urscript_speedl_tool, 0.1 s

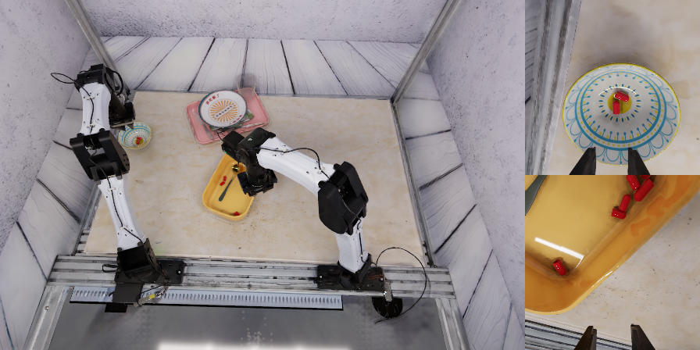R -8 825 399, 2 100 -2, 93 -1 37, 24. L -479 843 664, -4 99 13, 96 0 27, 21. Camera 951, 1 87 48, 100 -1 0

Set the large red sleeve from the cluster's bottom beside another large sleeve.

speedl(in_tool([0.051, -0.166, 0.003, 0.12, -0.14, -0.33]), a=5) # right
rq_move(187) # right
speedl(in_tool([0.000, 0.000, 0.000, 0.00, 0.00, 0.00]), a=5) # left
rq_move(191) # left
